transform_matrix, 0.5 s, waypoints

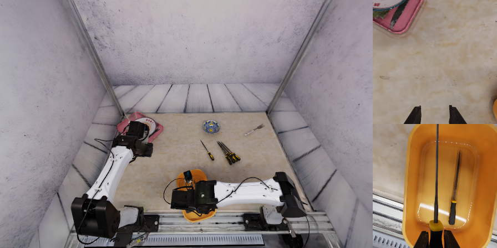R 75 38 143, 33 10 -94, 32 -95 1, 14. L 293 273 187, 40 -5 -91, -11 -99 0, 28. Camera -133 60 888, 66 1 -75, -1 -100 -1
right matrix: 0.887 0.324 0.331 0.075 0.307 -0.946 0.102 0.038 0.346 0.011 -0.938 0.143; gripper: 0.014
left matrix: 0.909 -0.115 0.401 0.293 -0.106 -0.993 -0.045 0.273 0.404 -0.001 -0.915 0.187; gripper: 0.028

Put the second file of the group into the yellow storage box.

right matrix: 0.890 0.238 0.389 0.076 0.224 -0.971 0.082 0.037 0.397 0.014 -0.918 0.082; gripper: 0.000
left matrix: 0.907 -0.115 0.404 0.293 -0.106 -0.993 -0.046 0.273 0.407 -0.001 -0.914 0.188
